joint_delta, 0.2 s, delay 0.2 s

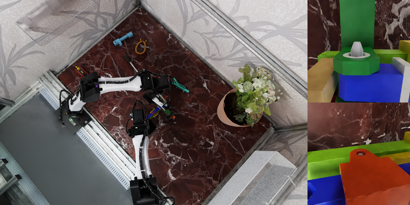R joints 53 98 68 -53 16 -36, 233 -72 73, 29 -8 -95, 96 -2 29, 12. L joints -33 126 104 -59 11 55, 365 22 61, 1 -25 -97, -100 -1 -1, 24. Camera 179 -152 1166, 15 15 -98, 71 -70 0

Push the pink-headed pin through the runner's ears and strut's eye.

R532490476542548547488 L499500500499499494476
